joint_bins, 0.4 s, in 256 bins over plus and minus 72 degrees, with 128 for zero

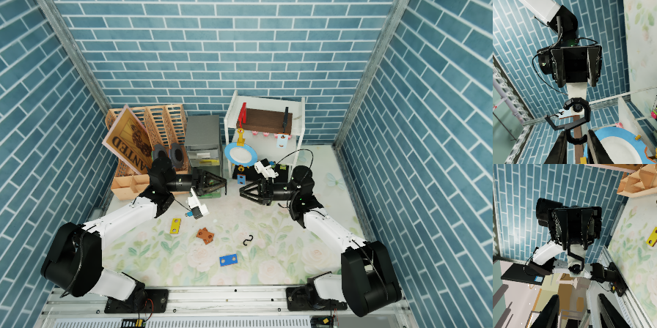R joints 17 75 42 33 -74 76, 254 -60 290, -1 100 0, 24 0 -97, 38. L joints -24 86 53 33 66 106, 286 7 300, 0 -100 0, 27 0 -96, 21. Camera -128 -60 894, 64 -1 -77, -1 -100 1

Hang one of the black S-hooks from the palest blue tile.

137 131 132 125 139 126 106 128 128 128 128 128 128 44
